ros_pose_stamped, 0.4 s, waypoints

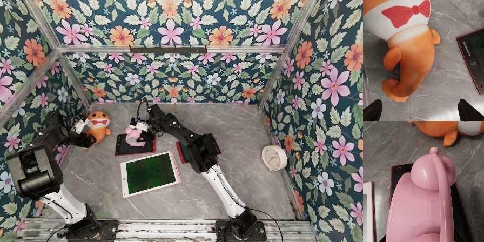R 432 166 75, -1 76 -65, 100 -2 -3, 49. L 396 433 104, 51 -14 -85, -25 -97 1, 90. Camera -131 -67 898, 63 1 -78, 1 -100 0
right_pose: {position: {x: 0.4324, y: 0.1665, z: 0.0747}, orientation: {x: -0.651, y: -0.633, z: -0.289, w: 0.302}}
right_gripper: {position: 0.0488}
left_pose: {position: {x: 0.3956, y: 0.4326, z: 0.1045}, orientation: {x: 0.953, y: -0.118, z: 0.275, w: 0.040}}
left_gripper: {position: 0.0900}

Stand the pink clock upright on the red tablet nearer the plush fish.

right_pose: {position: {x: 0.4363, y: 0.1645, z: 0.0717}, orientation: {x: -0.655, y: -0.632, z: -0.292, w: 0.293}}
right_gripper: {position: 0.0383}
left_pose: {position: {x: 0.3954, y: 0.4325, z: 0.1043}, orientation: {x: 0.953, y: -0.118, z: 0.275, w: 0.040}}
left_gripper: {position: 0.0918}
